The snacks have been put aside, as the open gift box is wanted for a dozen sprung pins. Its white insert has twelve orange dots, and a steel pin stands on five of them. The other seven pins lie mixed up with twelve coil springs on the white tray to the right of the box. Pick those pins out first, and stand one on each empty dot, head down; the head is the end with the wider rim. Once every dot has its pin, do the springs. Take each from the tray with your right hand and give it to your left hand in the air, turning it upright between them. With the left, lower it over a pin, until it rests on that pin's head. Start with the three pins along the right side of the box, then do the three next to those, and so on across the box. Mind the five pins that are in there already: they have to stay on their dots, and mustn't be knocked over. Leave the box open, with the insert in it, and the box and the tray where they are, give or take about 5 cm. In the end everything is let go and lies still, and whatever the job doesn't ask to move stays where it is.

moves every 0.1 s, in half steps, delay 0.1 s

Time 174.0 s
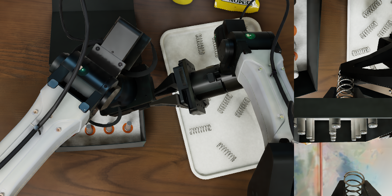C575 R519684296415549483519498402014 L517678295549587508585451518014

L499500504502500501487
R503500499500500500517
R503500499500500500517
R526488506500500500513
R549478511503500499500 L500496504
R588488545534486485500 L498498493502502518490
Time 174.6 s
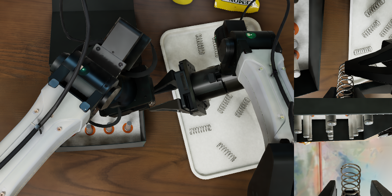C575 R520680295414548481519495402030 L517679295548587507586451518014

R621514575561472470500 L496500483501506535490
R637550590581450452500 L499504476503512559490
R641578590583436440500 L496508473504516577490
R644590588581424431500 L491520486509516564490
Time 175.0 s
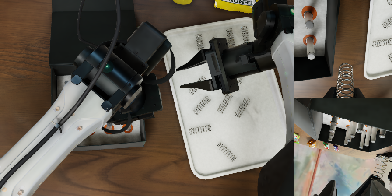C575 R538678310426567493535530411030 L516679287521598497597480515014

R647590590577416425500 L484528498514512546490
R653590592570408420500 L473526509511504528490
R657590592563404415500 L471520514509500514490
R660590591550400410500 L480514514506500507490
